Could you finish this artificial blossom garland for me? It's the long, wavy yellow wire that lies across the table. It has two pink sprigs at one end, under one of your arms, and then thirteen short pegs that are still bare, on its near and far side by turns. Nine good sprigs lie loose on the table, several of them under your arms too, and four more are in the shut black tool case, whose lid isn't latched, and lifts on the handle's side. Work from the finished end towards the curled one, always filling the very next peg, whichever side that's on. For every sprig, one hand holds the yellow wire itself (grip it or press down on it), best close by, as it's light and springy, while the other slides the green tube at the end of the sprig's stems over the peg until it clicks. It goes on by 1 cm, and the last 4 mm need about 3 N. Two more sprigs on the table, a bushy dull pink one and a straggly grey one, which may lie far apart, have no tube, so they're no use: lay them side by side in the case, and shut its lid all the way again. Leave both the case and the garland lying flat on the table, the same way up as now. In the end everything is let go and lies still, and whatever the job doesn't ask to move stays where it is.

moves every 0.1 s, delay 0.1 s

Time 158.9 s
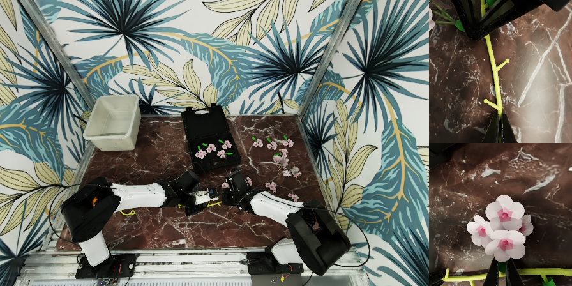C553 R518719340471587540595530505009 L498719329556583509516500401004

R508525458482496496500 L482515512501489509496
R508525458482496496500 L483515512501489509496
R508526458482495496500 L483515512501489509496
R508525458483495496500 L483515512501489509496
R508525458483495496500 L483515512501489509496
R507522465485496497500 L482516509501489509496
R506519472488497497500 L482517507500490509496
R503513483492498498500 L481518505499491509496
R502509491495498499500 L481519502498492510496
R501507495497499499500 L481519501498492510496
R500505500498499500500 L480520499497493510496
R499502505500500500500 L480521498497493510496
R498500508502500500500 L480521496496494511496
R497499511 L479522495496494511496
R498499510503500501500 L480522495497495511496
R498499509503500501507 L480521496497495511496
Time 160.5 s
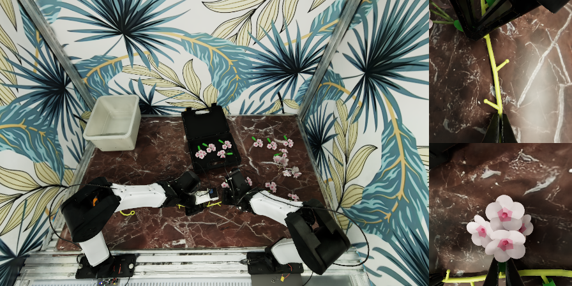C553 R517719341471587540595530504009 L498719329556583509517500401004

R498498508503500501507 L480521495497495511496
R498498508503500501505 L480521495497495511496
R498499508 L480521496497495510496
R498499508 L480521496497495510496
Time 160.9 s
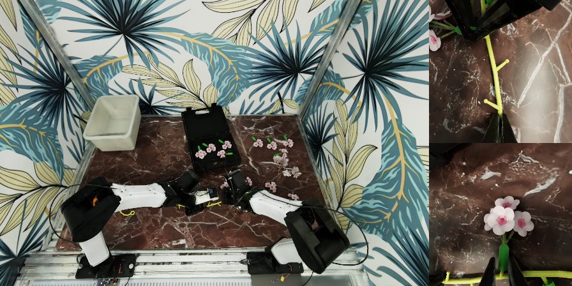C553 R517719341471587540595530504015 L498719329556583509517500401004

R498499507 L480521496497495510496
R499499505 L480521495497495511496
R499499503 L479522495497495511496
R500498505 L479522495497495511496
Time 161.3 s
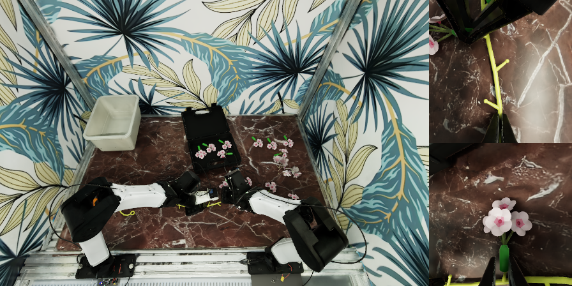C553 R516719342470586542595531505015 L498719329556583509517500401004

R500498507 L480521495497495511496
R501499506 L480521495497495511496
R501499506 L480521495497495511496
R502500505 L480521496497495511496
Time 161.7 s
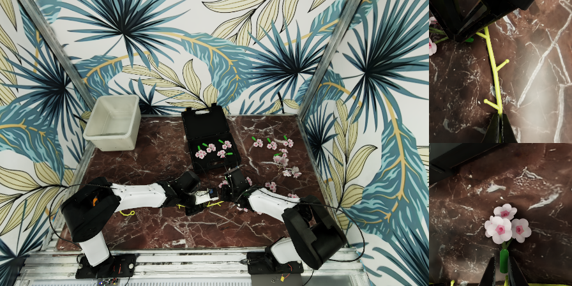C553 R516718344470585543595530505015 L498719329556583509517500401004

R501500505 L480521496497495511496
R501501502 L480521496497495510496
R501502499 L480521496497495510496
R501502497 L480521496497495510496
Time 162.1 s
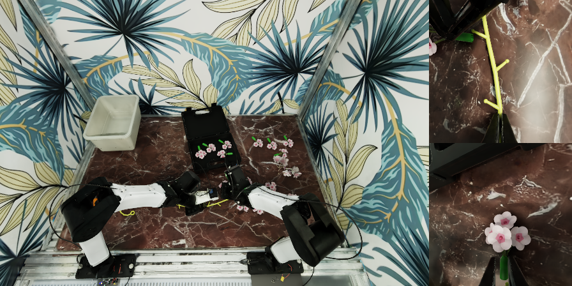C553 R516718346470585543595531506015 L498719329556583509517500401004

R501502497 L480521495497495511496
R501502497 L480522495497495511496
R501502497 L479522495497495511496
R501502498 L480521495497495511496
R501502498 L480521495497495511496
R501502498 L480521495497495511496
R501501498 L480521496497495511496
L480521496497495511496
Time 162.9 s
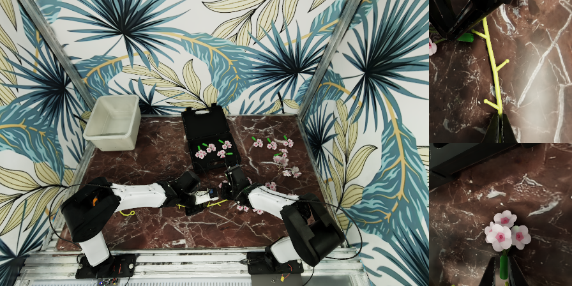C553 R516718346470586542595531506015 L498719329556583509517500401004

L480521496497495510496
L480521496497495510496
L480521496497495510496
L480521495497495511496
R500500500496499499500 L480521495497495511496
R500500500493499498500 L479521495497495511496
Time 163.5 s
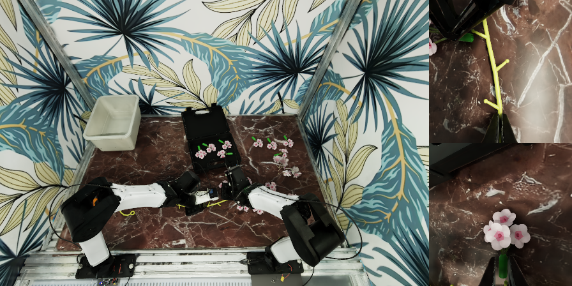C553 R517718345470586541595530505015 L498719329556583509517500401004

R499499500487498496500 L480521496497495511496
R499500497483497495500 L480521495497495511496
R500501493479496493506 L480521496497495511496
R503504488476495492506 L480521496497495510496
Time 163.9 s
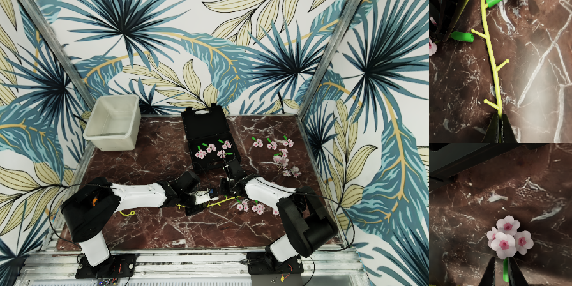C553 R515717348473591530596527503017 L498719329556583509517500401004

R504505485476494491506 L480521496497495510496
R505505483476494491500 L480521496497495510496
R506508483482495493500 L480522495497495511496
R506510484487497496500 L479522495497495511496
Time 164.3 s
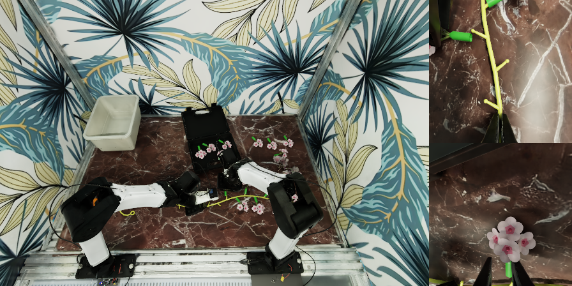C553 R515717348480597511598520503023 L498719329556583509517500401004

R506512485491498497500 L479521495497495511496
R504511489494499498500 L479521495497495511496
R502508492496499499500 L480522495497495511496
R502506493497499499500 L480521495497495511496
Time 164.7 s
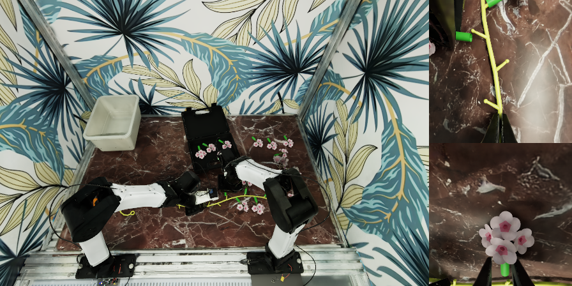C553 R516719346482598506598518503023 L498719329556583509517500401004

R502505494497499499500 L480521495497495511496
R502505494497499499500 L480521495497495511496
R502505494497499499500 L480521496497495510496
R502505494497499499500 L480521496497495510496
R502504494 L480521496497495511496
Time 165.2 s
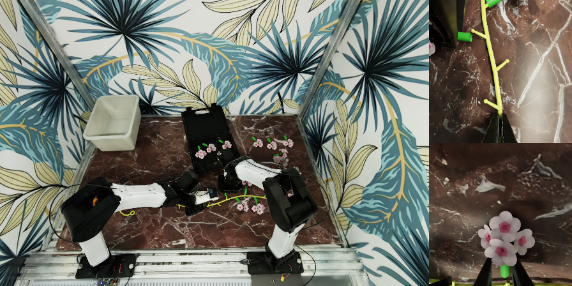C553 R516720346482598505598518503023 L498719329556583509517500401004

R502503495 L480522495497495511496
R501502496 L480521495497495511496
R501501497 L480521496497495511496
R501501498 L480521495497495511496
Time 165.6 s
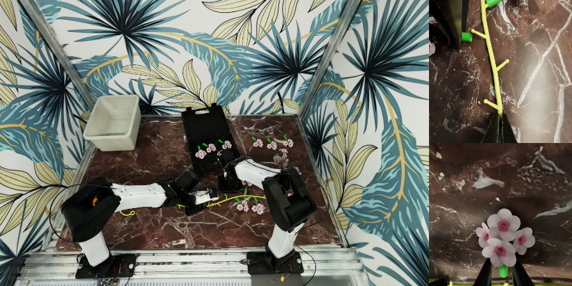C553 R516720345482598504598518503023 L498719329556583509517500401004

R501501498 L480521496497495510496
L480521496497495510496
L480521496497495511496
R500501499500500500484 L480522495497495511496
R500501499500500500484 L480521495497495511496
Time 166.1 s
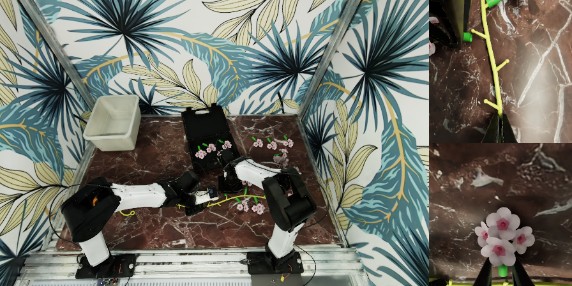C553 R516720344483598503598517503015 L498719329556583509517500401004

R500500500500500500492 L480521496497495511496
L480521495497495511496
L480521496497495511496
L480521496497495510496
R500497506 L480521496497495510496
R500494511502500501500 L480521496497495510496
R500492511506502503500 L480521495497495511496
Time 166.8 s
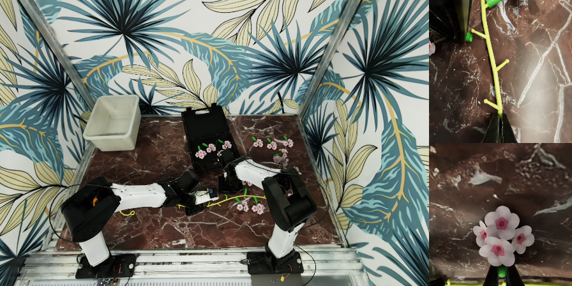C553 R517720344483598503598517503009 L498719329556583509517500401004

R501490511511504504500 L479522495497495511496
R500487510516505506500 L480522495497495511496
R501485509519506507500 L480521495497495511496
R501483512522507508500 L480521495497495511496
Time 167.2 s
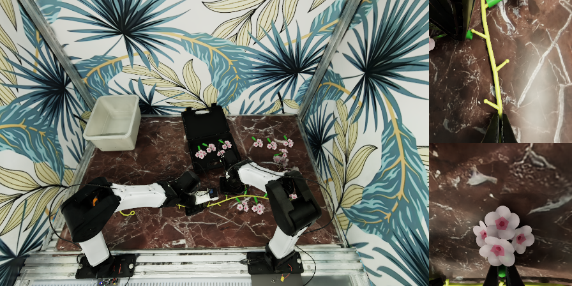C553 R518720343479597511598521502009 L498719329556583509516500401004

R500480515524507508500 L480521495497495511496
R500478516525507508500 L480521496497495511496
R499476518525507507500 L479521496497495511496
R499480517521506505500 L478521497497494511496
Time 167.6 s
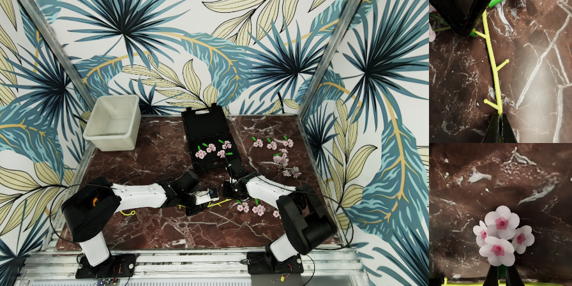C553 R520719343473592528596527502009 L499719329556582509516500401004

R496484516517504505500 L478521497497494511496
R494490514513503504500 L479521497497494511496
R494490513511503503500 L479521497497494511496
R494487514510502503500 L478521497497494511496
